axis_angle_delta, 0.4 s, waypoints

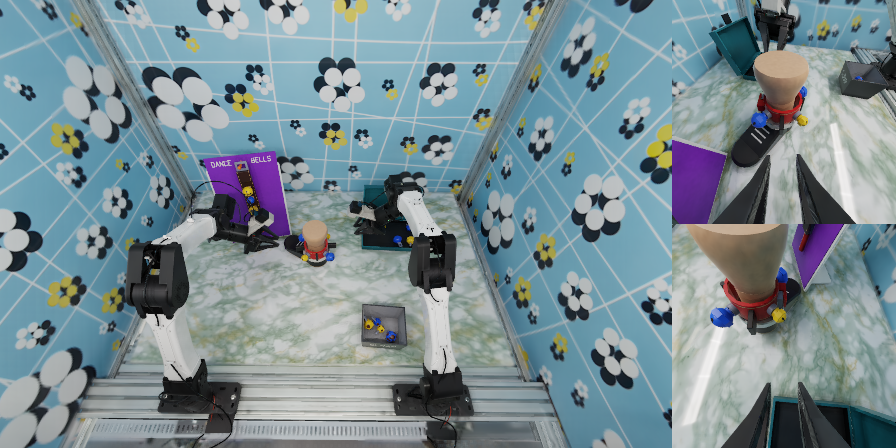R 488 -122 112, 2 72 -69, 99 6 9, 27. L 415 146 139, 11 -86 -49, -99 -15 5, 27. Camera -110 -53 880, 63 1 -78, 1 -100 0

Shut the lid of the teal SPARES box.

right position: 6.1 -5.6 3.4; rotation: -0.61 -0.68 -0.41 26.5; gripper: 2.8
left position: -0.1 0.7 2.7; rotation: -0.36 -0.90 -0.25 2.1; gripper: 2.8
